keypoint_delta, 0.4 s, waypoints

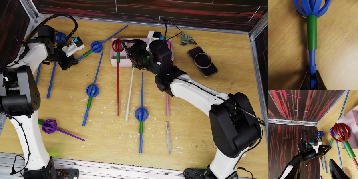R -19 645 463, -69 24 69, 27 96 -7, 50. L -266 832 509, 40 87 29, 59 -1 -81, 11. Camera 846, 2 92 40, 100 -2 0

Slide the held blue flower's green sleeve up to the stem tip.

R465521447555459535534443549 L504456491501500495505504486
